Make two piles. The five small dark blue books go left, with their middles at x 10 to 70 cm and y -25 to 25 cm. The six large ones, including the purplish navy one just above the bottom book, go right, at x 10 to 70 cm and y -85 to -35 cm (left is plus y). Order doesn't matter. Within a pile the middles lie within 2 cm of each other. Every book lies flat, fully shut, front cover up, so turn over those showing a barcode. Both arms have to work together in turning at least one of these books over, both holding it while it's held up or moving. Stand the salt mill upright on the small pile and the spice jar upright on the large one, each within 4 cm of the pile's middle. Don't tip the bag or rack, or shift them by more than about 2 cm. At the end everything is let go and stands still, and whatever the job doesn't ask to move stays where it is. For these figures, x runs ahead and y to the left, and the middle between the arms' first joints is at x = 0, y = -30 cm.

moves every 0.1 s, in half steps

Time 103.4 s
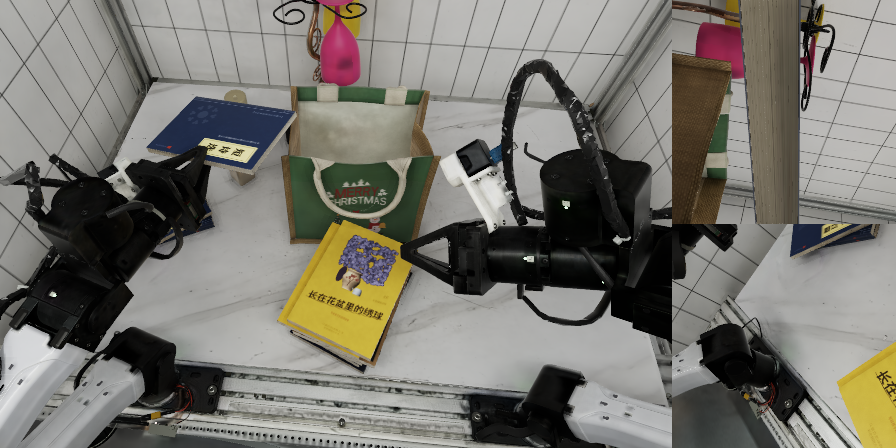C557 R525606314419550531557559557001 L458614358532507595484402513008

R551556506563464396500 L351594567470408501492
R550550502554462403500 L360616547463416507492
R550544498544460412500 L368630530459424512492
R534522503535470437500 L382624510459434514492
R518502504526476458500 L393612497463440515492
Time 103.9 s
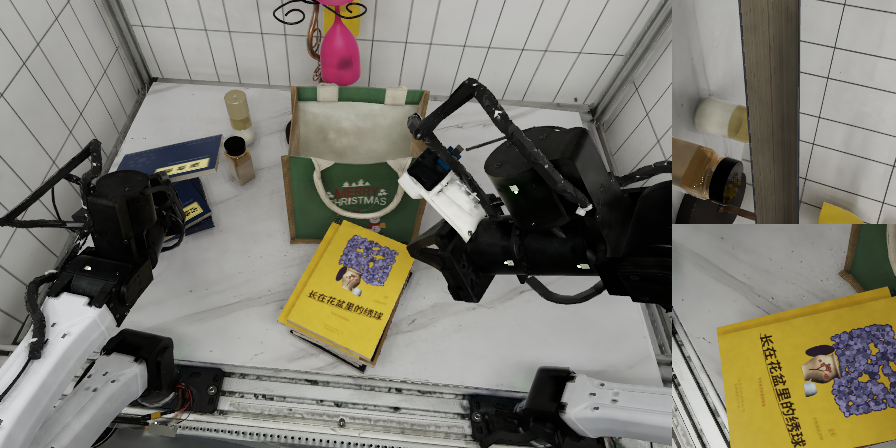C557 R528610316440571536559508580000 L433641366482536591482407533008

R512500501516484475500 L425592491469456513492
R512504497506490481500 L447580489473468512492
R517510492501494486500 L469546493485480507492
R515512491499496488500 L480514496496486504492
R515512491497498488500 L484490499504490502492
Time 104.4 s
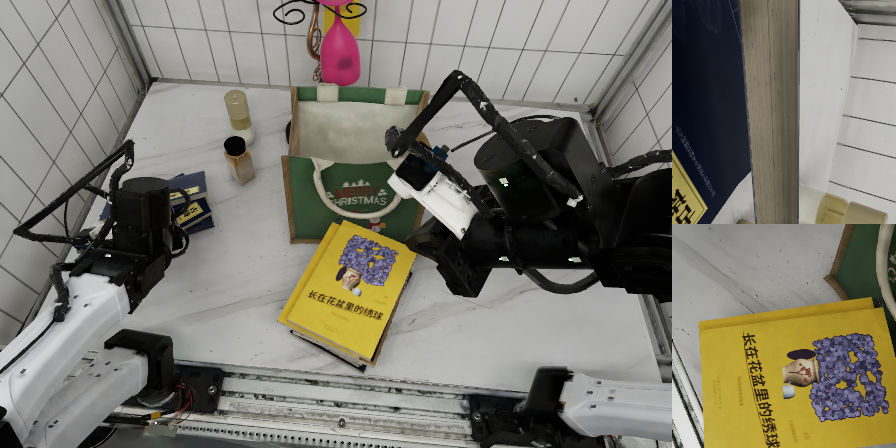C557 R527609317443572538555500583000 L426656365467550580483414547008

R513512491497498490500 L488488501506492501492
R511510491495498492500 L490488501506494499492
R507508493497498494500 L490488501506494499492
R503504494 L492488501504494500492
L494490503
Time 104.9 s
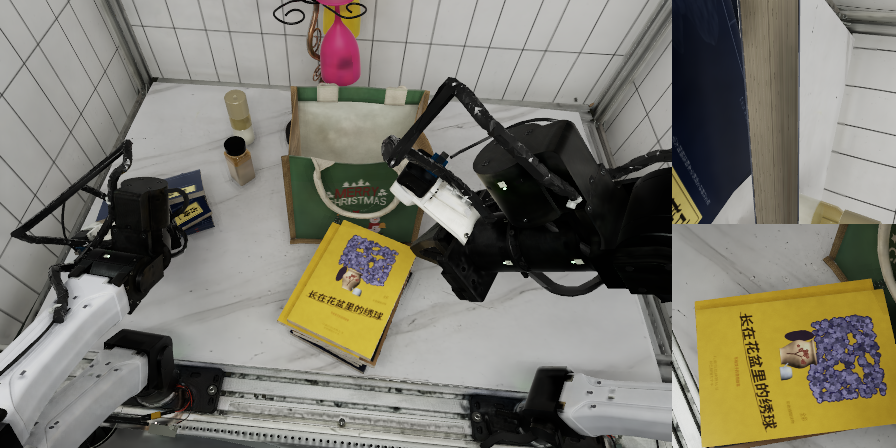C557 R529610316445575536554499584000 L425655365465549580482413546008

L498492502
L500494504
L502494504
L502494504
L502494504
L502494504
L502492504
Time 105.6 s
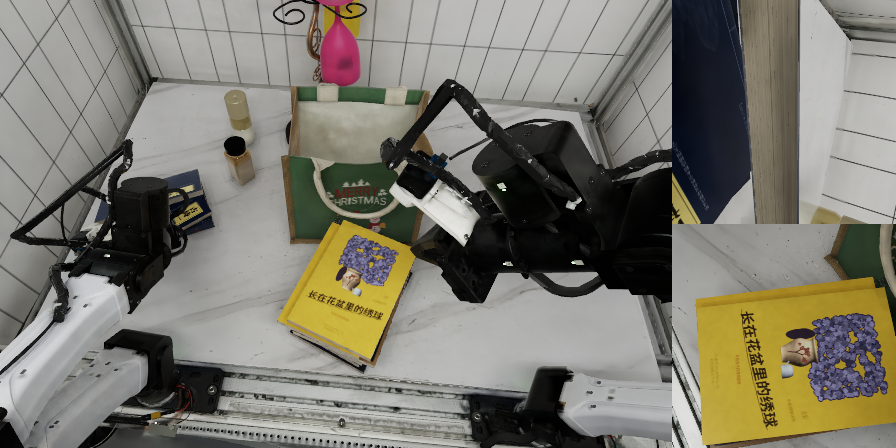C557 R529610316446576536554499584000 L424655365464549579481413545008

L502492504
L500494502
hold
hold
hold
R500510502489510511514 L500516502506508499492
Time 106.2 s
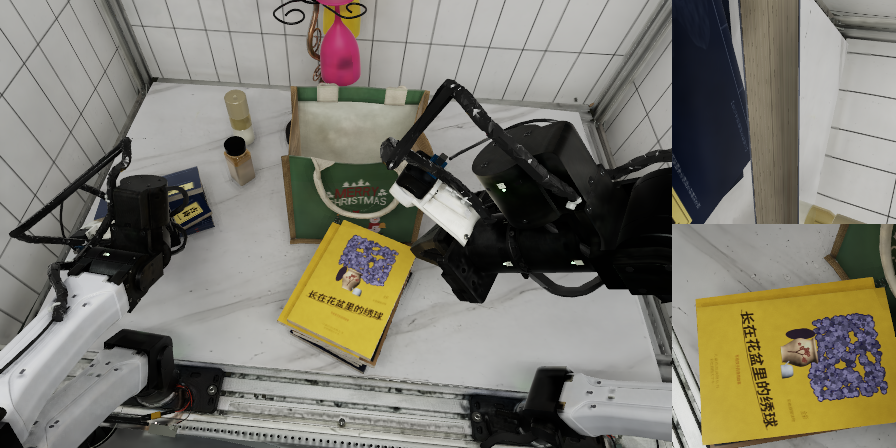C557 R529610316445575536554499584001 L425654365464548580481412544008

R500520504476518520510 L499528506512512501492
R510536501466528527516 L498550500506512501514
R516548497458532528507 L503564494496510500506
R519556492455534532514 L510544499488510497519
R521560492451538534510 L508536501479510494511
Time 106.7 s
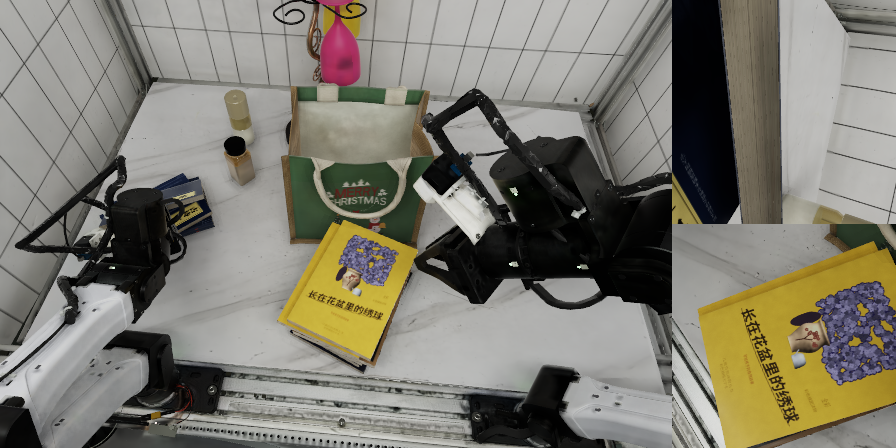C557 R533616317443574534567518572022 L424660365466546582481411542020

R523564492449540537515 L503540508471508491523
R521562488449542539510 L501540514467508487516
R519562488451542540515 L498552520463508487518
R517560488451542540510 L496564518461508485510
R515560489453542540514 L495566508465506489505
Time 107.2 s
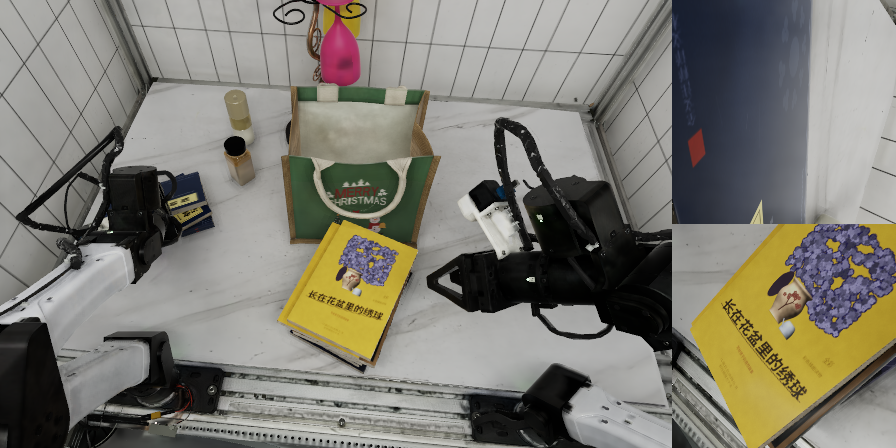C557 R541630316437570533577552537048 L421666371470562573475422557052

R513560491454540542510 L496560500469504491500
R511564489454538542506 L509558461471502495500
R511564489456538542500 L518560428470498499500
R507560487459534540500 L528540405472502500500
R507556489461532540500 L530528389472504504500
